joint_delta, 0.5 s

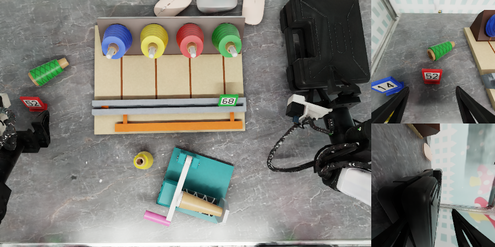R joints -17 115 35 67 -24 -88, 454 -363 76, 97 15 -22, 23 -7 97, 71. L joints 11 82 29 13 10 8, 359 353 61, 76 0 -65, 0 -100 0, 86. Camera 278 -4 719, 10 -3 -99, 0 -100 3

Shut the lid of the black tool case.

R481461432528493487501 L500500500500500500501
